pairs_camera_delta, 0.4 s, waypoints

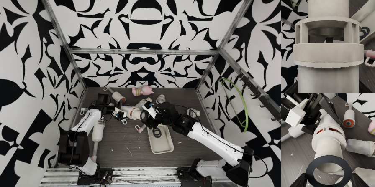R 32 140 714, -69 4 72, 56 -61 56, 64. L -90 120 812, 90 12 42, -16 99 6, 71. Camera 900, 4 -65 -76

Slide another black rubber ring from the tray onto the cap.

R: position x=+0 y=+0 z=+0 rotation rx=+0.0 ry=-0.1 rz=-0.1 grip=-10 | L: position x=+10 y=+2 z=-7 rotation rx=+0.1 ry=+0.0 rz=+0.1 grip=-14
